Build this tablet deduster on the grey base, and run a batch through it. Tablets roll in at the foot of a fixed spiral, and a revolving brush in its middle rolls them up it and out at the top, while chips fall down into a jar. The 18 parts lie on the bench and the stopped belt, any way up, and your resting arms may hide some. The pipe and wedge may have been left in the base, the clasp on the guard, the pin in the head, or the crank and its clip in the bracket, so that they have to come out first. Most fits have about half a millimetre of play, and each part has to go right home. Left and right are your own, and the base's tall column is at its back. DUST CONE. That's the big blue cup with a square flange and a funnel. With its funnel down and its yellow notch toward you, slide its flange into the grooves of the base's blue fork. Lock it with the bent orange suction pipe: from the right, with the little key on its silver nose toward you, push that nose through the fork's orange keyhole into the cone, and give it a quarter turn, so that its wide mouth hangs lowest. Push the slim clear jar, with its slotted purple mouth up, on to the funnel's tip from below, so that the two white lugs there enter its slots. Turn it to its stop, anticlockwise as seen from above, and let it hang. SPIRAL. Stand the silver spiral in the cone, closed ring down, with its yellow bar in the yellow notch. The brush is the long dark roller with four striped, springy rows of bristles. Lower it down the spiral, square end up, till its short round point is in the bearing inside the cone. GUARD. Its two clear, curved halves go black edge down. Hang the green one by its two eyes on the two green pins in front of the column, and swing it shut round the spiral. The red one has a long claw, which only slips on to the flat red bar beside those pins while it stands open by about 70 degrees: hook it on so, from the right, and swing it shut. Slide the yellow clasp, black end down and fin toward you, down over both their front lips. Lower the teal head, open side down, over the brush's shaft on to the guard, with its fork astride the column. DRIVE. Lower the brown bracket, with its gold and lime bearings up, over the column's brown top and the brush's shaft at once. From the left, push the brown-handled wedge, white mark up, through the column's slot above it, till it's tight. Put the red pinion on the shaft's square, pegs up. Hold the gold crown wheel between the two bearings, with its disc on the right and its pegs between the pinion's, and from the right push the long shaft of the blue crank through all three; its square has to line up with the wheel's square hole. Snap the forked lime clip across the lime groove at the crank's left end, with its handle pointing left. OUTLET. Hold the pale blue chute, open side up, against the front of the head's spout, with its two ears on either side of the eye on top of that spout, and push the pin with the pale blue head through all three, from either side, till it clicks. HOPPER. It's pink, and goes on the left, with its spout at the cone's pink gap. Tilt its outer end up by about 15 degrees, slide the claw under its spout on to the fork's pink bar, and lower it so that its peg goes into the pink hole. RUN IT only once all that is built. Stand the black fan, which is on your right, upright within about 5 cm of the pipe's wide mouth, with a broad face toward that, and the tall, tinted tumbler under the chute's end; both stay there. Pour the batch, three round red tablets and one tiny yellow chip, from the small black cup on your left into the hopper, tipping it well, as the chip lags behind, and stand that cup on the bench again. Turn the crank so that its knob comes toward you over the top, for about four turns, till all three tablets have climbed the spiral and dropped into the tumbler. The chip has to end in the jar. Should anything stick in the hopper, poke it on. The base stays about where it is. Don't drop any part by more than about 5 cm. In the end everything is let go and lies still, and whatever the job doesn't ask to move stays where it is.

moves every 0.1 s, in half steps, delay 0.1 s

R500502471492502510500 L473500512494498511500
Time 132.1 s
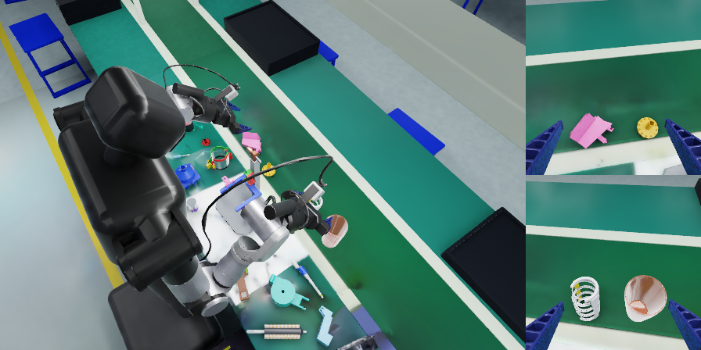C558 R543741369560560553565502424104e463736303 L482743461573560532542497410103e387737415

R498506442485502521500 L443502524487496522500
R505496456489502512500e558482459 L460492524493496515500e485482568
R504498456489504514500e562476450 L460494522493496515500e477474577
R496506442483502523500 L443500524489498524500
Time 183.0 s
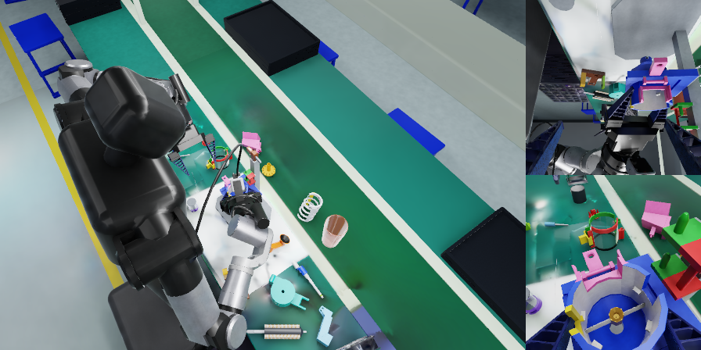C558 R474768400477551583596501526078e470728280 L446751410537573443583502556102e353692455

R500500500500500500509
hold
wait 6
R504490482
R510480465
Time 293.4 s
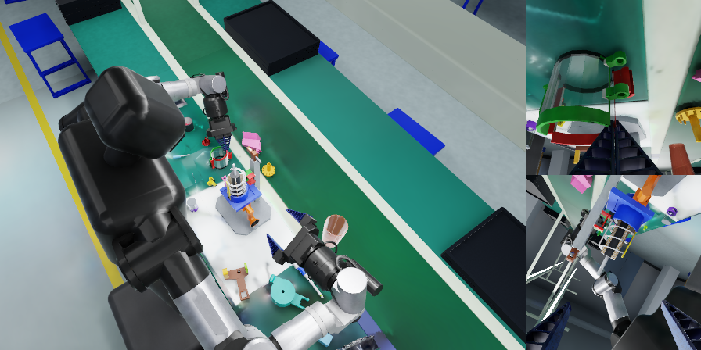C558 R508728354447539575448555435064e495699266 L461788458517585450594501534003e403707457

R506516546504480472460 L524432491504498499498
R503510531504488482469 L520452492
R502506527503490484485 L537472488504494501498
R504514529502488480500e522492523 L557480484507486504498
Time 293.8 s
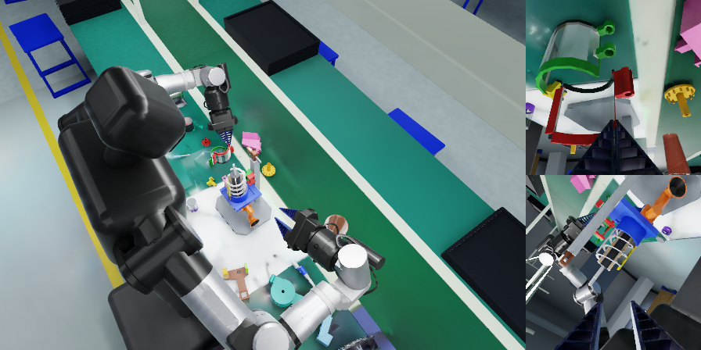C558 R509731360446545571463563432028e500700273 L467780456518587454592501539003e400705459

R503510533504486480500 L570478479510488500498
R504512529502486480500 L566482478510488502498
R505512532504486480500 L571480477510486502498
R503512533504486480500 L570480479510488500498
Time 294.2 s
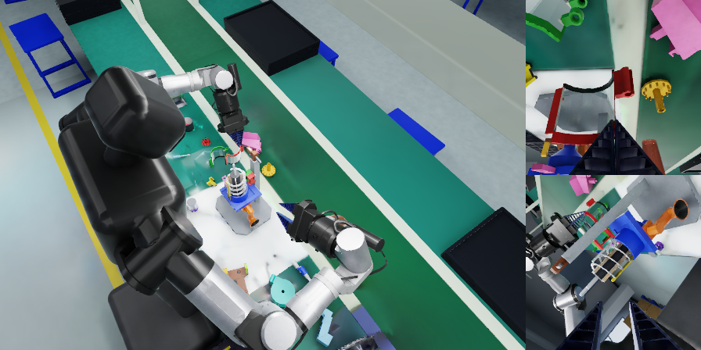C558 R510734367447552567480569431028e503699279 L481776453521591463587500549003e406704458

R503512533502486480500 L568480478510488502498
R505512534505486479500 L570480479510486502498
R505510534504486480500 L570478479508486502498
R503512533502486480500 L568480478508486502498
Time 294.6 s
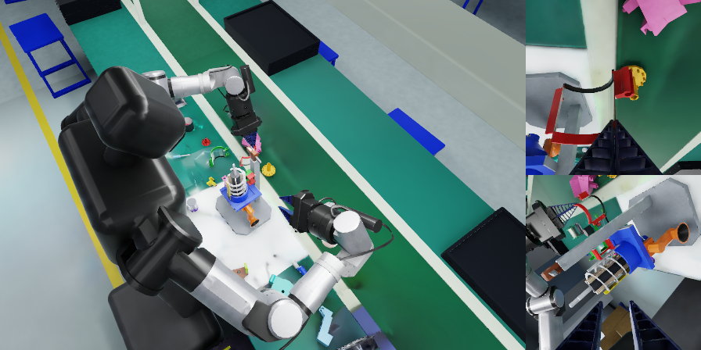C558 R511737373448558563497572431028e506699285 L494773449522593471581499559003e415702455

R503512533505486479500 L570480480510486502498
R503512533504486480500 L566480480510488502498
R503510533502486480500e514490530 L568480480510486502498e561492466
R505510534502486480500e514488530 L570482480509484504498e564488461
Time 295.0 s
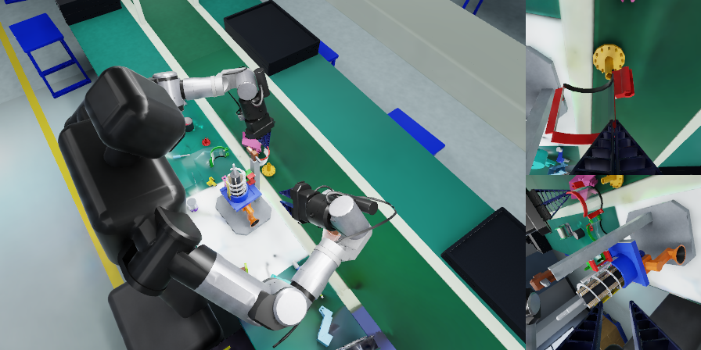C558 R512739379451563560513573433028e508699290 L506770447523595480575496566003e424700451

R505512532504486480500 L568478478507484504498
R503512533504486480500 L565478484510486502498
R503512533503486478500 L567480482512486503498
R503512533504486480500 L566482480509484504498
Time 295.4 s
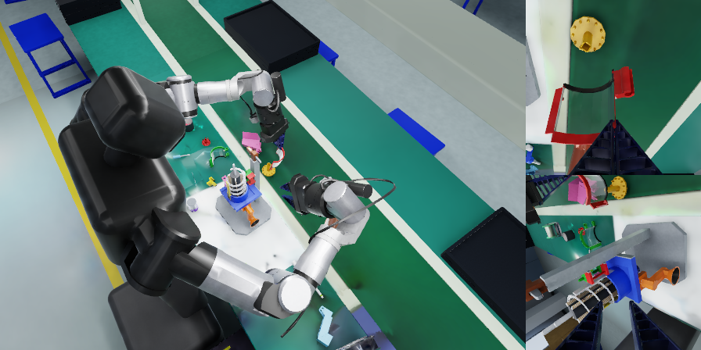C558 R513742385455569557530571437028e510698297 L519766443522597489567493574003e436696443

R504514540505482477500 L537488488506490501498
R507518544504480472500 L510496500
R505516550504480470500
R506518548504480470500
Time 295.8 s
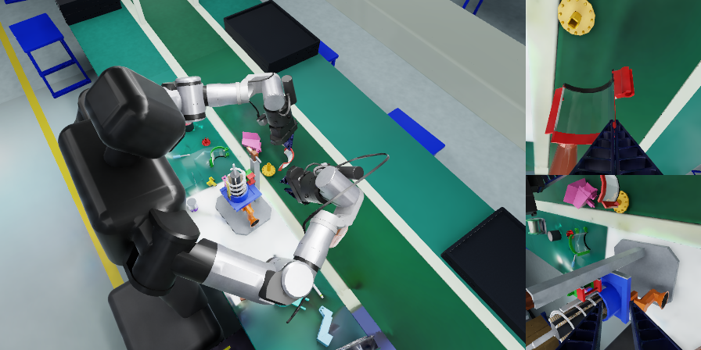C558 R515746395463576553554564446028e512697305 L524765442522597493564492577003e443692437

R506516548504478470500 L501498496
R505516550504478470500 L501498496
R505516550506480471500
R504518548506480471500
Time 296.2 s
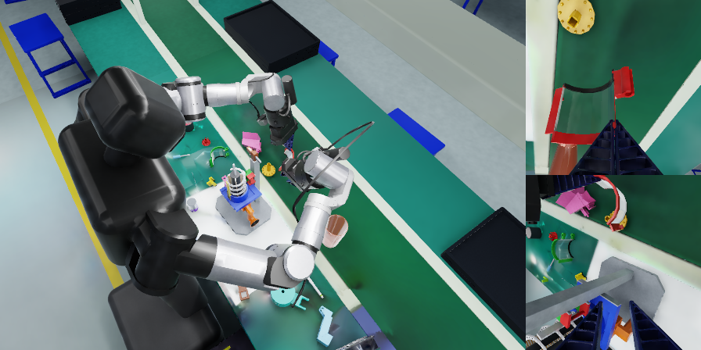C558 R517750404473582551574551457028e512696313 L524765441522597493564491576003e443692437

R504518548505480468500
R503516550505478468500
R502516548504478472500
R503516542503482476500
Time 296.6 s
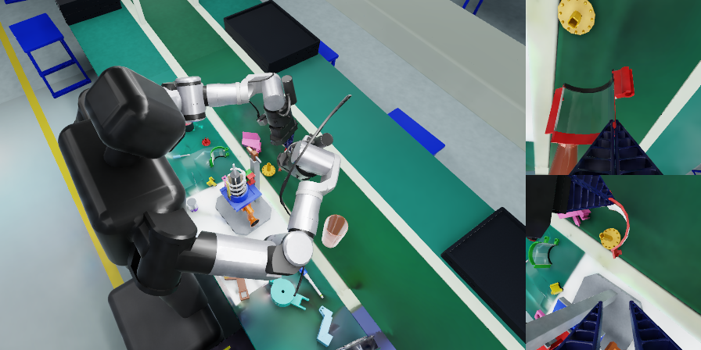C558 R518753414483585550589535471028e511696319 L524765441522597493564491576003e443692437

R504512529504488482500
R500514520502494492500
R497518516
R497516514500498498500
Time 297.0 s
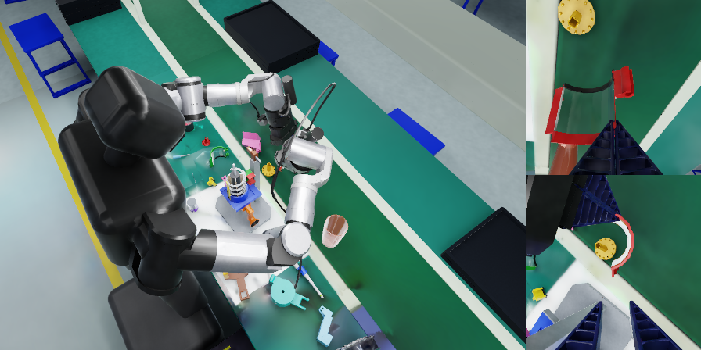C558 R518756418486585551592530475028e510697323 L524765441522597493564491576003e443692437

R500512510
R498510510
R498510510500500498500
R498508510
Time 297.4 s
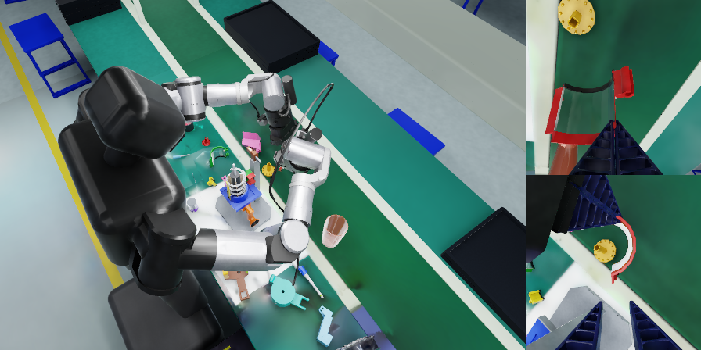C558 R518759419487585551593529475028e509698325 L524765441522597493564491576003e443692437

R496508507
R498508508500498498500
R499506506
hold
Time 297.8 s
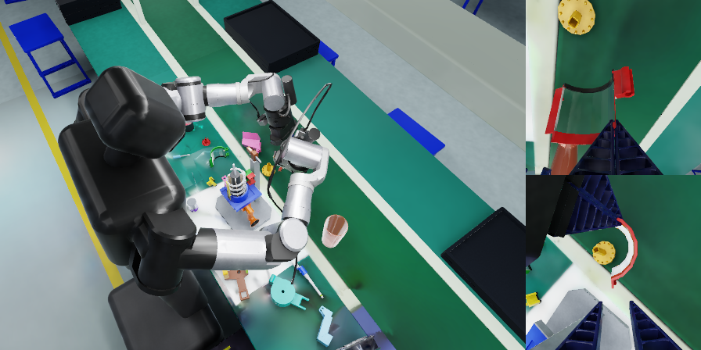C558 R518760420487585551593528476028e509698326 L524765441522597493564491576003e443692437

hold
hold
R496512509
R495522515
R493526515
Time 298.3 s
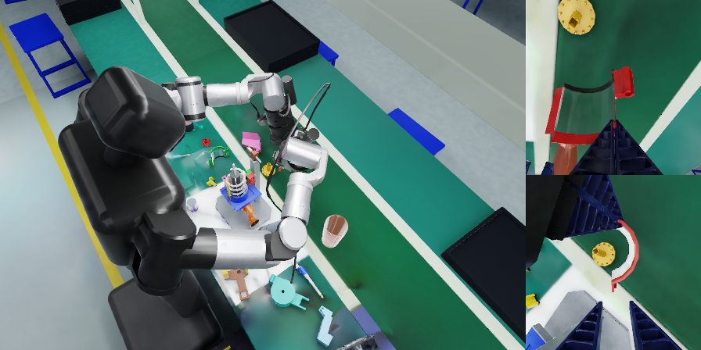C558 R517763422487585551593528476028e508699327 L524765441522597493564491576003e443692437

R495520511
R496516509
R496512507
R497510505
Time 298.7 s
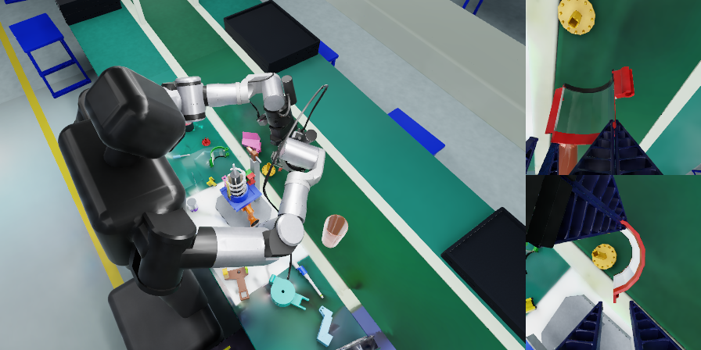C558 R516766424487585551593528476028e507700329 L524765441522597493564491576003e443692437

R499510506
R499510506
R497508505
R497506505
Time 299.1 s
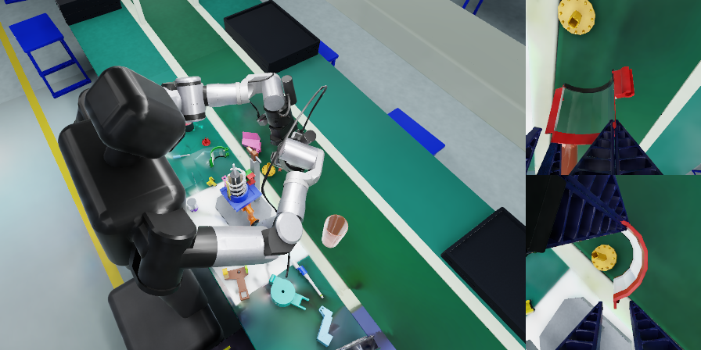C558 R516768425487585551593528476028e506701330 L524765441522597493564491576003e443692437

R500504502500500500472
R500502500500500500472
R500500500500500500486
hold
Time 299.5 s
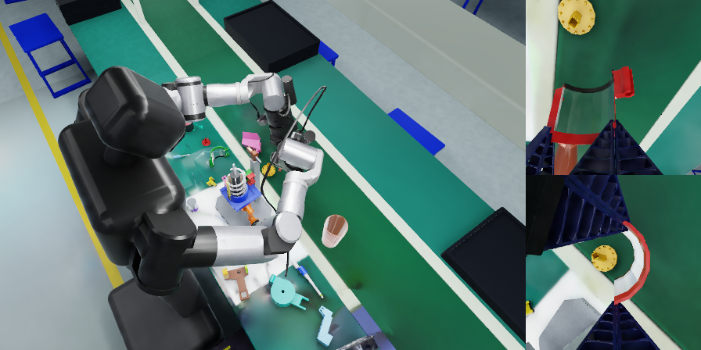C558 R516768425487585551593528476003e506701331 L524765441522597493564491576003e443692437

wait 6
L500500500500500500514
L500500500500500500512
L500500500500500500509
hold
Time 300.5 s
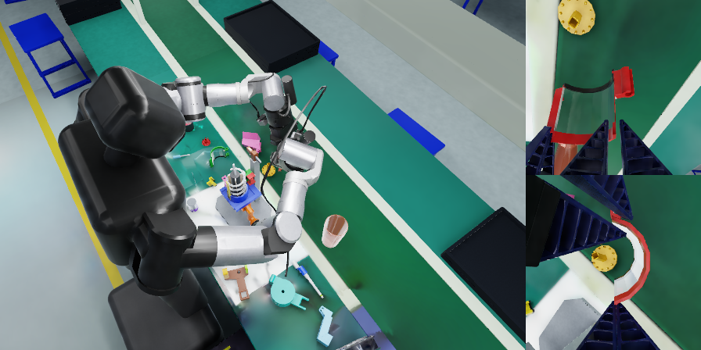C558 R516768425487585551593528476003e506701331 L524765441522597493564491576013e442692438

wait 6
L498484502
L493470503
L493452503498502500514
L491444502498502500514
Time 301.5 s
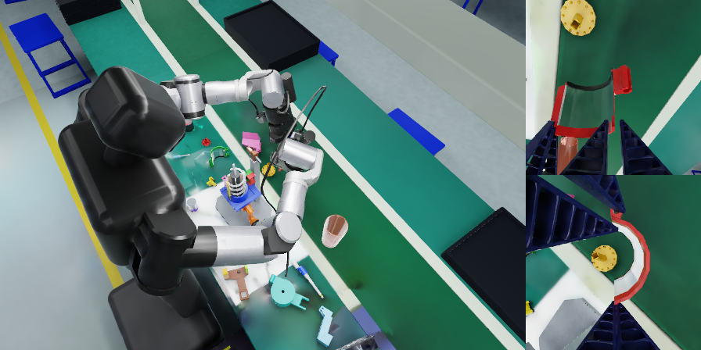C558 R516768425487585551593528476003e506701331 L522760442521597492564492576019e441691440

L481452504502508500508
L471468502504516499500
L454494502506526501500
L444510502506534501500
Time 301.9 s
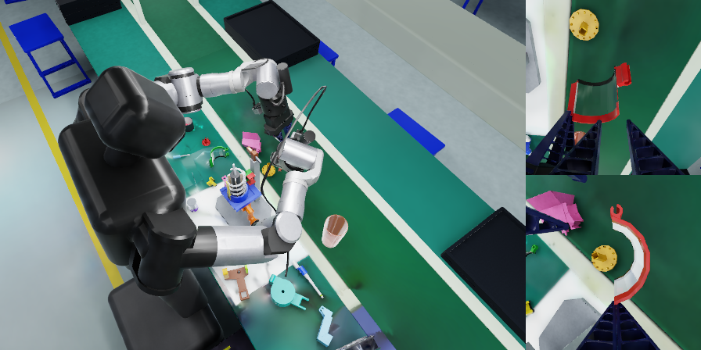C558 R516768425487585551593528476003e506701331 L515753443520598493574490566027e435692447

L440520501508536502500
L438520501508536502500
L439520499507536504500
L440520503507534504500
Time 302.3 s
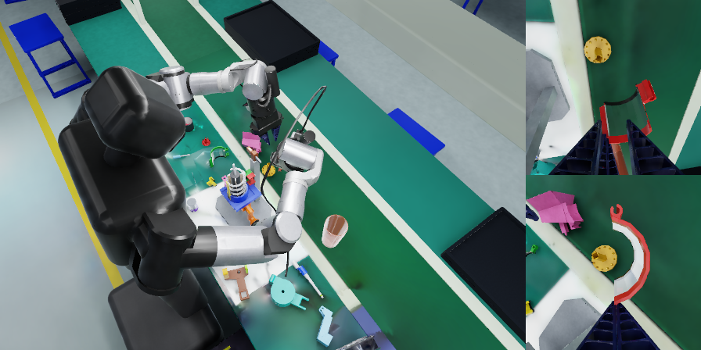C558 R516768425487585551593528476003e506701331 L504757444517598494588488547027e426695452

L440518501508536502500
L438518503508536502500
L438520501507536504500
L438520503509536504500
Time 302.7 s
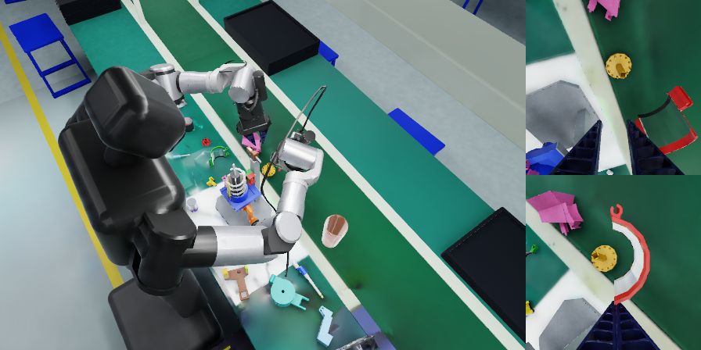C558 R516768425487585551593528476003e506701331 L492761445514599496597488522027e417696457

L438520503510536502500
L438520501508536502500
L440518501508536502500e455488521
L440518501508534502500e455486521
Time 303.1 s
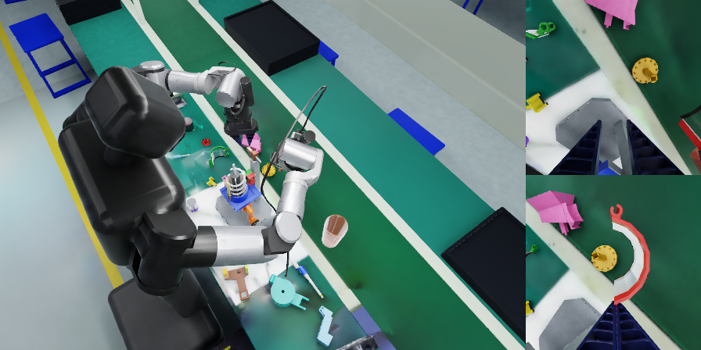C558 R516768425487585551593528476003e506701331 L479764446512599499599488495027e408696461

L438520503507536504500
L438520501507536504500
L440518501508534502500
L440518501508536502500
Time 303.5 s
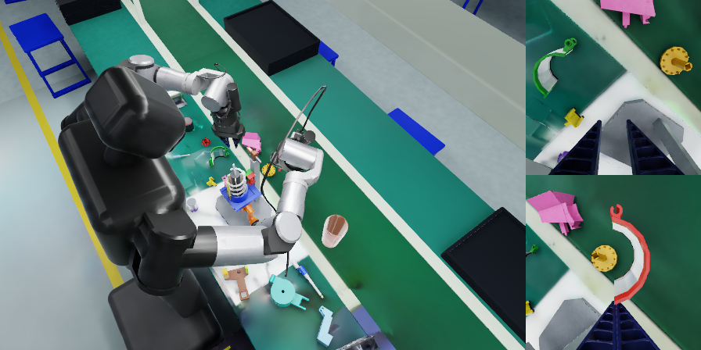C558 R516768425487585551593528476003e506701331 L466768447510599503595491469027e398694464

L438520503507536504500
L438520503507536504500
L440520501508536502500
L440518501508536502500
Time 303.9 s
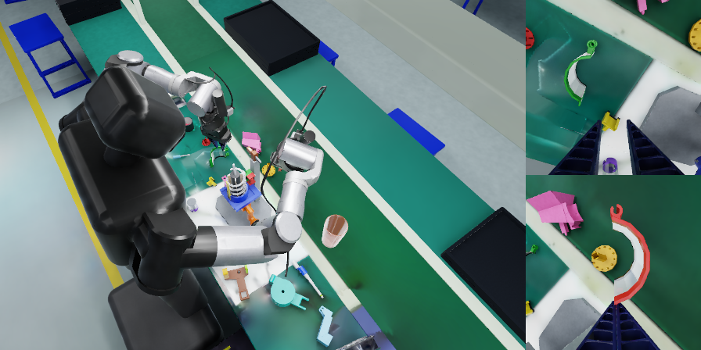C558 R516768425487585551593528476003e506701331 L454772448509599506583496445027e389691466

L443518500507532504500
L451518500506528501500
L463514500504522501500
L480518500502510502500
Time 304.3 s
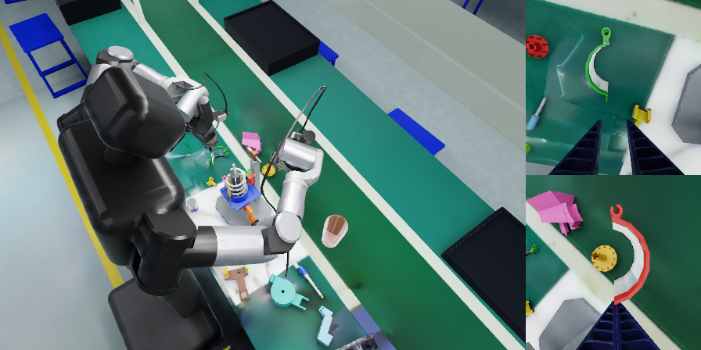C558 R516768425487585551593528476003e506701331 L444775448510599509570500429027e382689466

L496522501
L498524500500502500500e495522493
L498520502e495520493
L500516500
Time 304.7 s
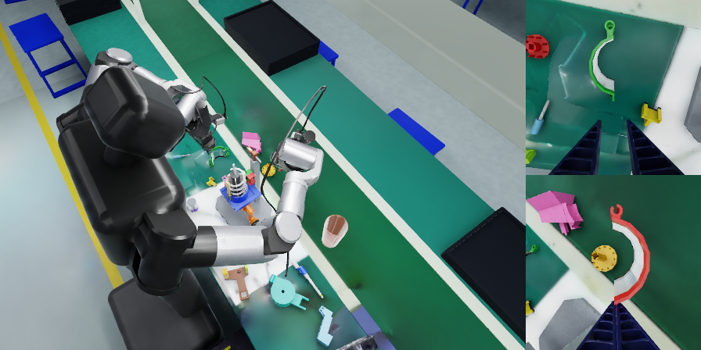C558 R516768425487585551593528476003e506701331 L443779448509599509569500427027e380690466

L503512503500502500500
L502512500
L500514500
L500514500
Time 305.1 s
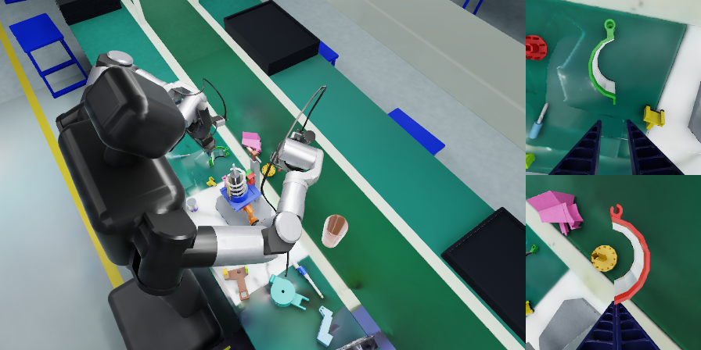C558 R516768425487585551593528476003e506701331 L443782449509599509568501427027e380692465

L500510500
L500504500
hold
hold
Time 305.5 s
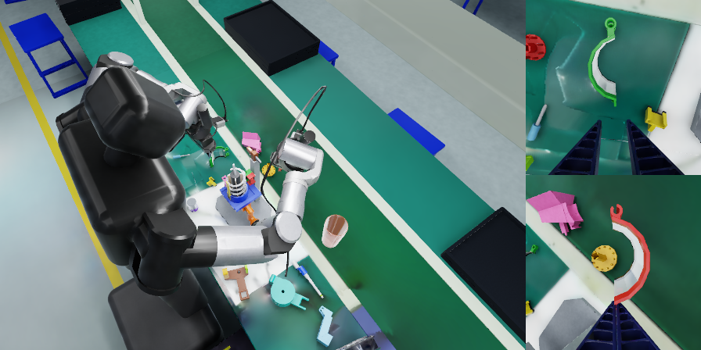C558 R516768425487585551593528476003e506701331 L443783449509599509568500427027e380694464

hold
L504518501
L504530501
L500532500
L500526500
L502522500500498498500
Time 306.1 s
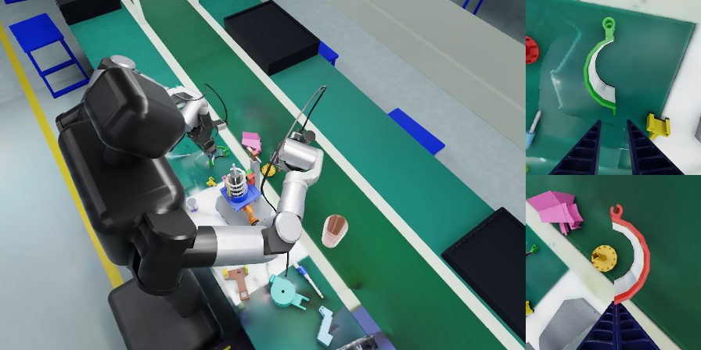C558 R516768425487585551593528476003e506701331 L444788449509599509568500427027e381696464

L502518500
L500514500
L500512500
L500512500
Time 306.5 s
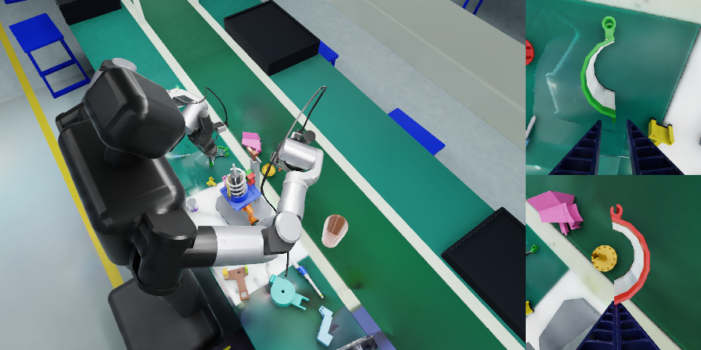C558 R516768425487585551593528476003e506701331 L444791449510599510569500427027e381697463

L500514500
L500510500
L500506500500498500473
L502502498500498500473
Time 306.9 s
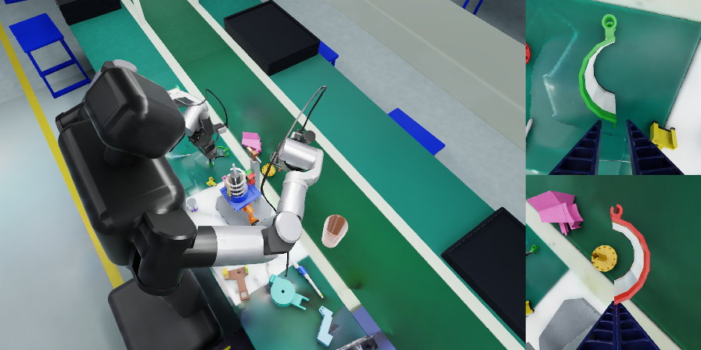C558 R516768425487585551593528476003e506701331 L444793449510599510569500428014e381698463

L500502498500500500486
hold
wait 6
R493480478503504515498 L500478500
R487460454504506529498 L500456500
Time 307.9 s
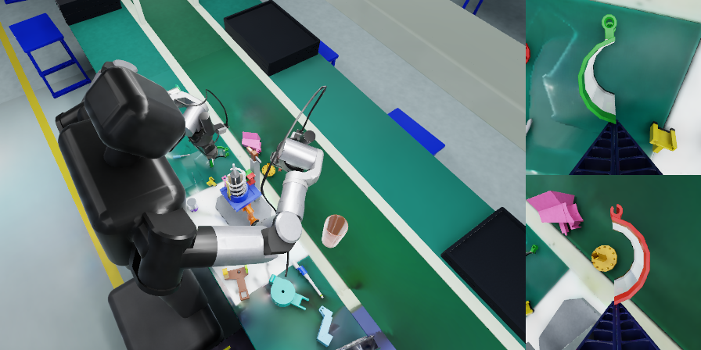C558 R514767424484584552591533476003e506701329 L443792449509599509569500428002e381697463

R495458450504506529498 L507434495500502500498
R491462457505506526498 L507428487500506500498
R489468465505504522498 L509436488500508498498
R491470465504504521498 L508442475498514498498
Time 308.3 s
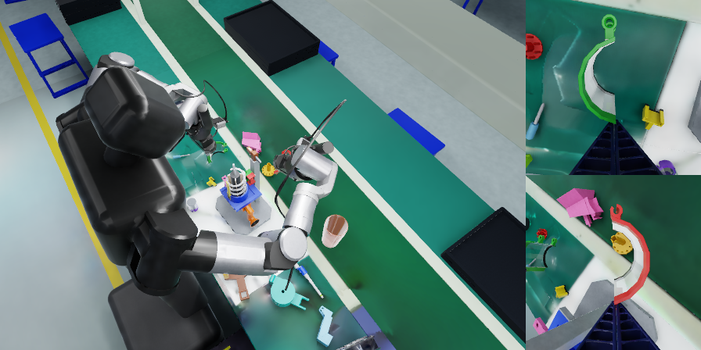C558 R512758414468577555581552473003e509701319 L443778446509599508566500425003e381691465

R491468465503504523498 L506440462498518498498
R494468464503506523498 L509438457498520498498
R492468461503506523498 L510440455498520498498
R490468461503506523498 L510442455498522498498e520498502
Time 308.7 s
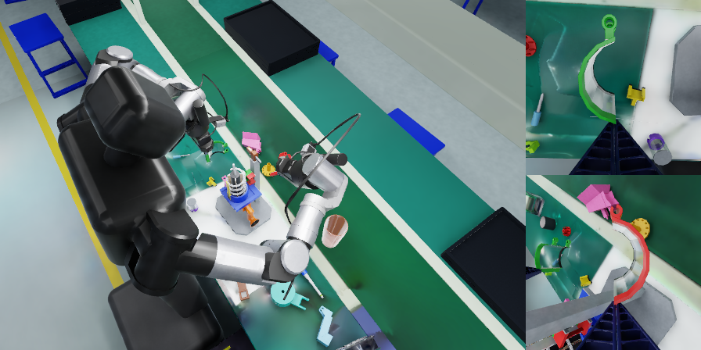C558 R510752407459571558571564472003e509702314 L444768438511599506556499417003e383688467

R492468463503506523498 L510442455498522500498e524498501
R492468463503504523498 L515446450498518498498
R492468461503504525498 L519448449501516496498
R494470462503506523498 L515452448500516498498
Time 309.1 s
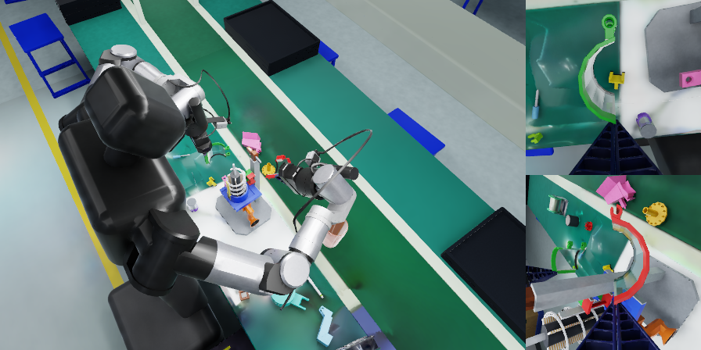C558 R508744398448560561556578472003e509702306 L446756427511599503544498410003e392687467

R494470462503506523498 L520454447500514498498
R492468461503506523498 L523456444503512497498e575478496
R494468464503506523498 L523460442503514497498e579468493
R492468461503504523498 L523462442502514498498
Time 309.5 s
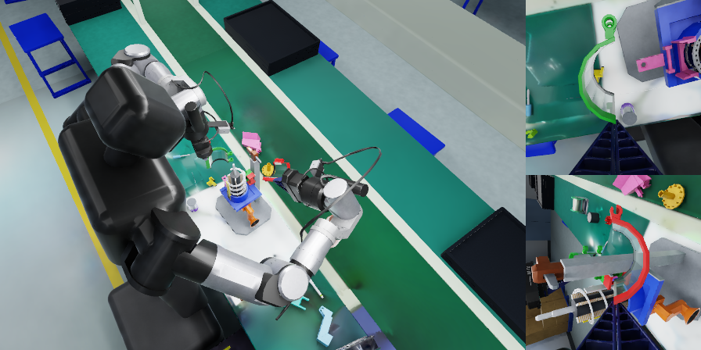C558 R506738391441549564542587472003e508703301 L450748415512599503536498407003e406686465

R492470463503504523498 L523466444502510498498
R495474466502506521498 L521470451503508497498
R497482477501504515498 L516478467502506498498e550458486
R498492489501502506498 L520488476e541450491
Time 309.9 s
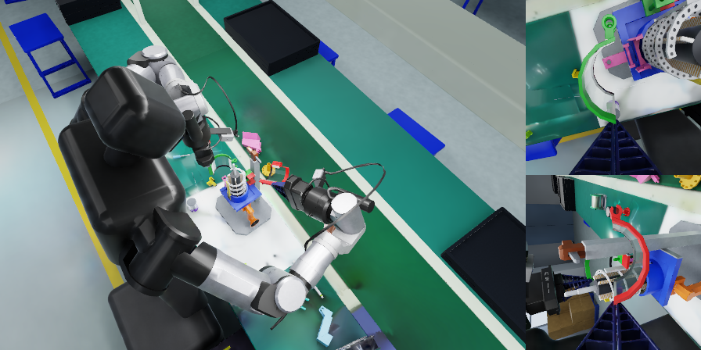C558 R505733385437541566530591472003e507704297 L453743406513599503531499405003e417683462

L524492485
L522496482
L518496485
L515498489e522460493
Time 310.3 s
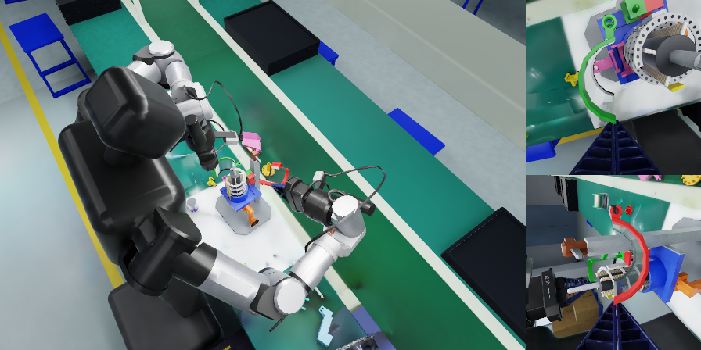C558 R505733385437540566529591472003e507704296 L457742403514599504531499405003e423677460

L512498490e517450496
L513496497502500498498
Re505488495 L510498494
Re508486493 L508498492
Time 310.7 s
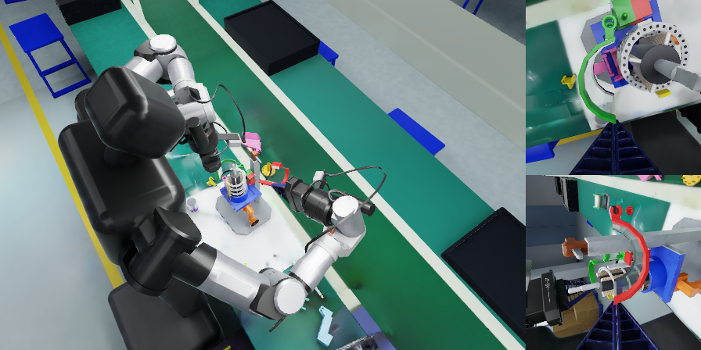C558 R505733385437540567528592472003e507704296 L459742401514599504530499405003e426672458

L510498494e512474492
L509498496e511470494
L506498501
hold
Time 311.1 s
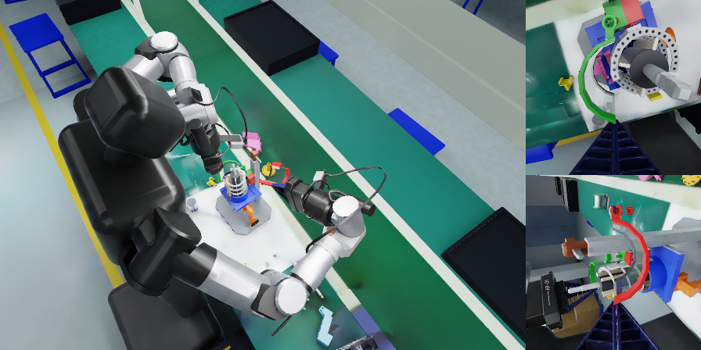C558 R505733385437540567529591472003e508703295 L461742400514599504530499405003e428669457

hold
hold
hold
hold
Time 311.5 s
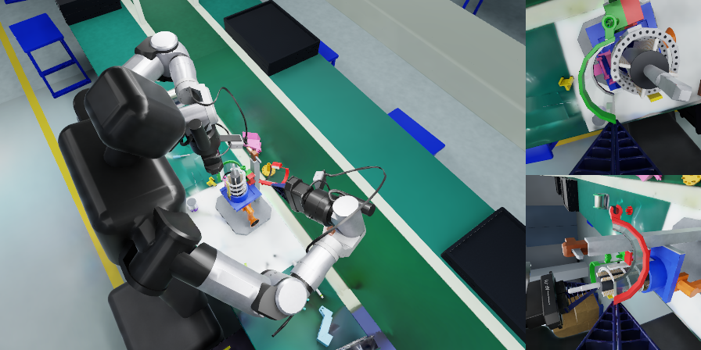C558 R505733385437540567529592472003e508702295 L461742400514599504530499405003e428669457

L505500497
L508500493
L510500492
L507500495
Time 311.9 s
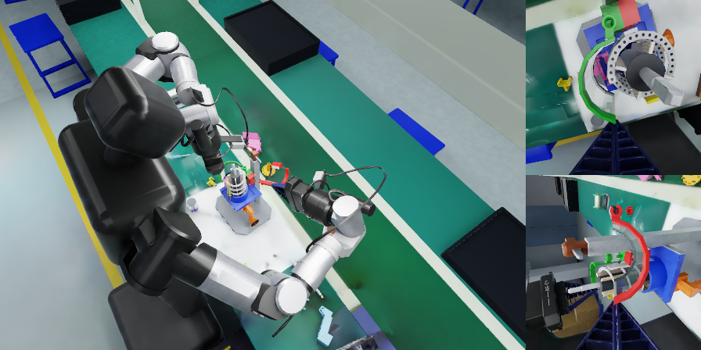C558 R505733385437540567529592472003e508702295 L462742399514599504530499405003e429669457

L502502498e505484495
L500504500e503484497
L502504502
L500506502
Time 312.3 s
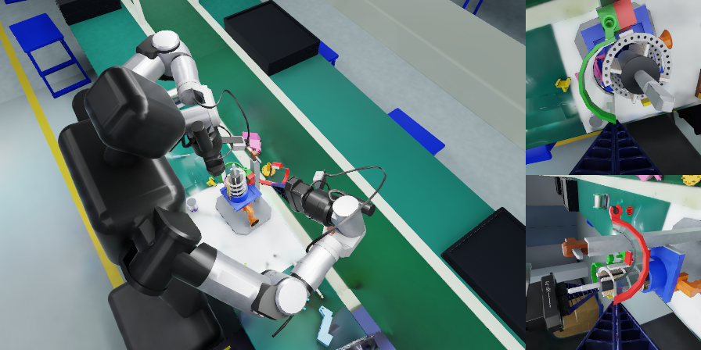C558 R505733385437540567529592472003e508702295 L462742399514599504530499405003e430667456

L502506500
L500508500
L500508500
L498508500
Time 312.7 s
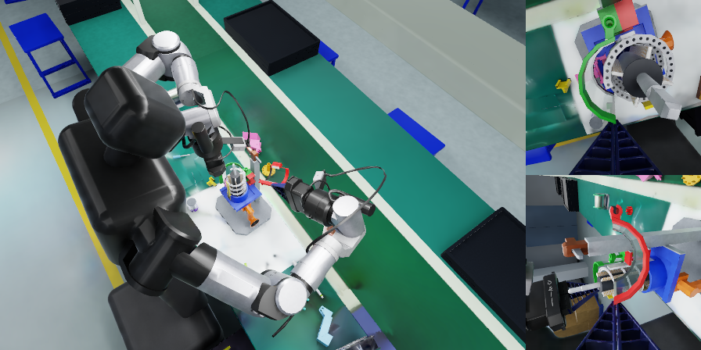C558 R505733385437540567529592472003e508702295 L462744399514599504530499405003e430668456

L500506500
L500506500
L500508500
L500512500
